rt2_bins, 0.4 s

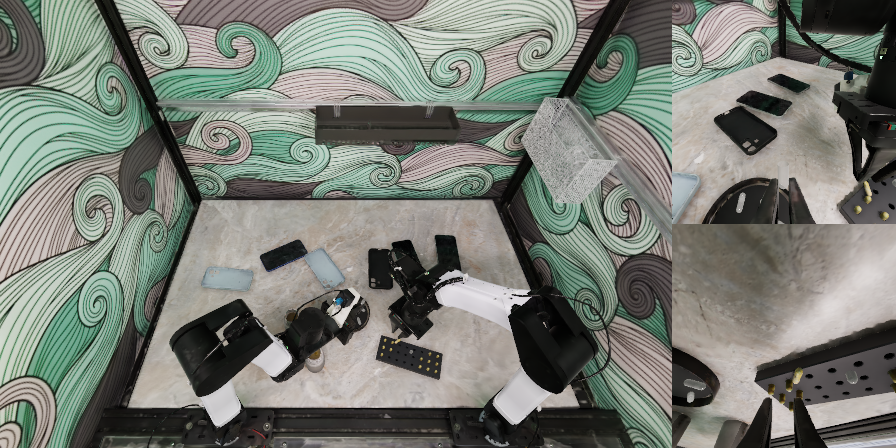R 214 -103 52, -10 24 -97, -75 -65 -9, 16. L 257 2 114, 63 -74 -22, -76 -65 -1, 10. Camera -135 62 908, 64 0 -77, 0 -100 0

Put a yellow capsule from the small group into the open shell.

0 128 128 122 130 131 121 209 128 128 128 128 128 128 237
